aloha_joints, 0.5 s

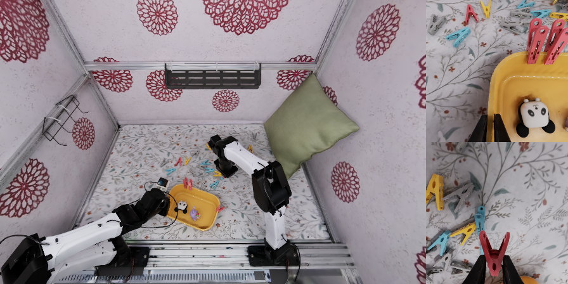R joints 30 114 93 -68 6 84, 337 -127 86, 8 -9 -99, -80 -59 -1, 18. L joints -45 57 23 -15 -17 -20, 220 152 70, 65 -23 -72, -34 -94 0, 7. Camera -127 -61 883, 64 0 -77, -1 -100 0
[-0.791, 1.001, 0.394, -0.270, -0.301, -0.346, 0.08, 0.523, 1.990, 1.621, -1.191, 0.100, 1.467, 0.21]

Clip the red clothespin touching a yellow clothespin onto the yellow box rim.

[-0.791, 1.001, 0.394, -0.270, -0.301, -0.346, 0.02, 0.575, 1.775, 1.281, -1.032, 0.063, 1.050, 0.16]
